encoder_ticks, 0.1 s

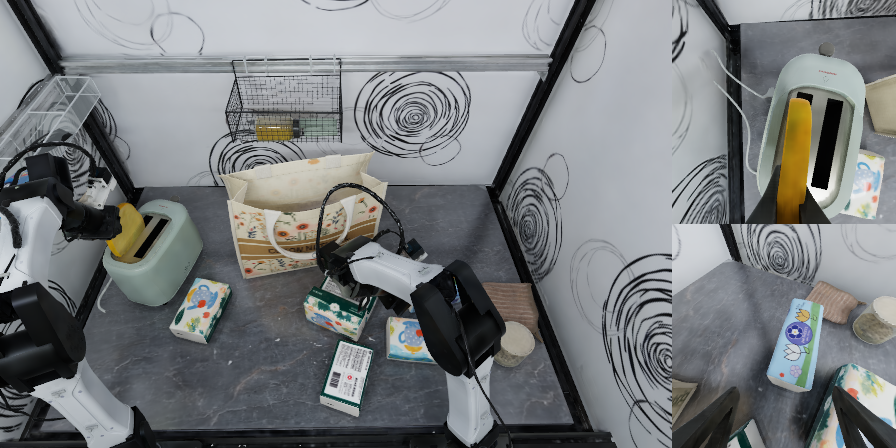R joints 36 111 78 -70 54 105, 334 -225 125, 38 -73 -57, -89 -47 0, 84. L joints 20 103 99 -60 12 20, 419 426 215, 48 -4 -87, -5 -100 2, 12. Camera -127 -51 879, 64 -1 -77, -1 -100 1
2459,3311,2938,1254,2662,3243,84,2277,3225,3176,1369,2183,2276,12

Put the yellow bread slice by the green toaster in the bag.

2459,3311,2938,1254,2662,3243,84,2279,3248,3333,1255,2183,2272,7
